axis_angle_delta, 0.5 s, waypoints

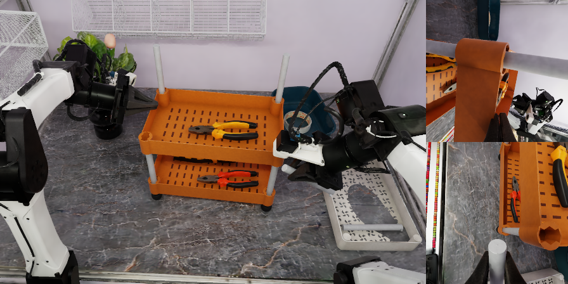R 179 -175 233, 24 57 -78, 97 -12 21, 15. L 376 139 249, 13 -94 -33, 9 -32 94, 0. Camera -249 -4 768, 69 -1 -72, 0 -100 1

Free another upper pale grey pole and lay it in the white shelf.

right position: 1.3 -13.4 -9.6; rotation: -0.99 0.12 0.08 28.3; gripper: 0.0
left position: -0.3 -0.3 1.0; rotation: -0.43 -0.86 -0.28 2.2
